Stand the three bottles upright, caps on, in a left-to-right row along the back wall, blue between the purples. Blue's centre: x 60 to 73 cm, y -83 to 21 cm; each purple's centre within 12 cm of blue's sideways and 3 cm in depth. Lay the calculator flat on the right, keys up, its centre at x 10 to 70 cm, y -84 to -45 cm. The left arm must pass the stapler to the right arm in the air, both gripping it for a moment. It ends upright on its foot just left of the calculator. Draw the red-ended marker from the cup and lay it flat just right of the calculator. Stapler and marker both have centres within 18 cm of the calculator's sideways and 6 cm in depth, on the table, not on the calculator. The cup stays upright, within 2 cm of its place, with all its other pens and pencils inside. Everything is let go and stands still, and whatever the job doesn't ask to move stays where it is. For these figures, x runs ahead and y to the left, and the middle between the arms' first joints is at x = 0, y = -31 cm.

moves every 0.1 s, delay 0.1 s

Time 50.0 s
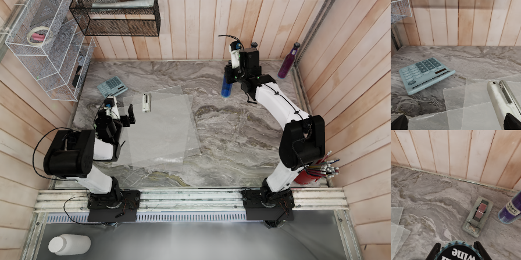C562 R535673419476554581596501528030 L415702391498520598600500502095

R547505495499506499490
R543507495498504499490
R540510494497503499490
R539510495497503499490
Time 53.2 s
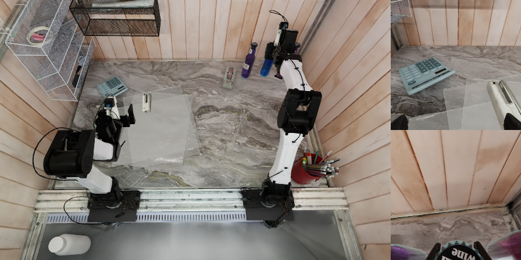C562 R589681456510552585599500489030 L415702391498520598600500502095

R503531501495501501490
R503531500495501501490
R503532500494501501490
R503530499494501501490
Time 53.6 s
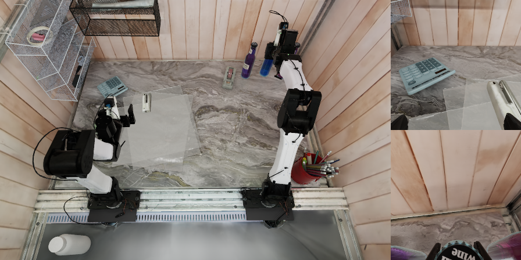C562 R589682457510551585599500489030 L415702391498520598600500502095

R502523499495501500490
R501511498
R500510497497500500490
R500510497497500500490
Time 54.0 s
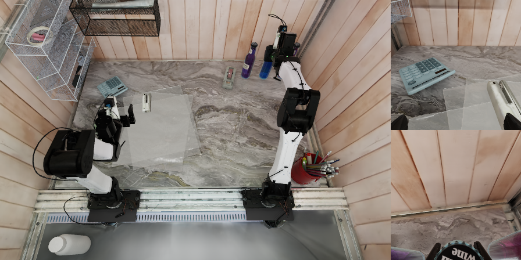C562 R589686457510553584599500488030 L415702391498520598600500502095

R500510497497500500490
R500510497496500500490
R500510496496500500490
R500510496496500500490
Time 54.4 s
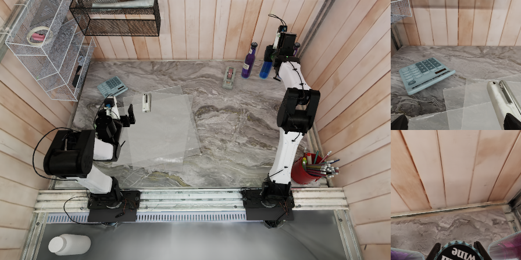C562 R589686457510552585599500488030 L415702391498520598600500502095

R500510496496500500490
R500509496496500500490
R500509496496500500490
R500509497497500500490
R500509497497500500490
R500509497497500500490
R500509497497500500490
R500509497497500500490
R500509497497500500490
R500509497497500500490
R500508497497500500490
R500508497497500500539
R500508497497500500539
R500507497497500500533
R499496502
R499489506504500500500
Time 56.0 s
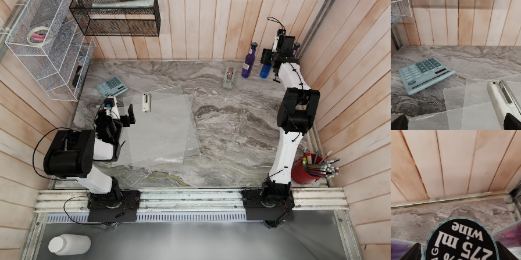C562 R589691455510558581599500487068 L415702391498520598600500502095

R500488506504500500500
R500489506504500500500
R499479496504500500500 L499501502497500504500
R497471486504500500500 L499502505494501509500
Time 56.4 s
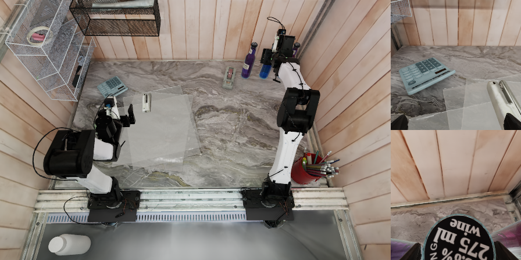C562 R590691455510557581599500487068 L415703391498520598600500502095

R497461477503500500500 L498503507492501513491
R496447471504500500500 L497501509491501516491
R497435472505500500500 L496503508490501517494
R499442464502499500494 L497506507488501517493
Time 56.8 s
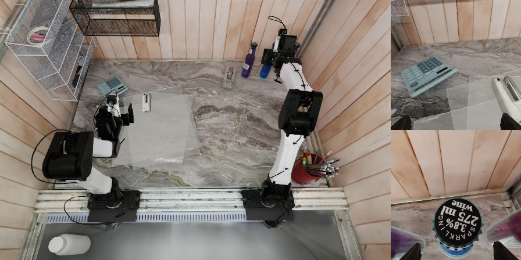C562 R589685451510557581599500487068 L414703393497526597600510501088

R501458456497498500494 L498507507487501518493
R502472451493497501500 L498506507487501518495
R504486447490496501489 L497506506488501518492
R503493445488495501489 L496506505488501518492
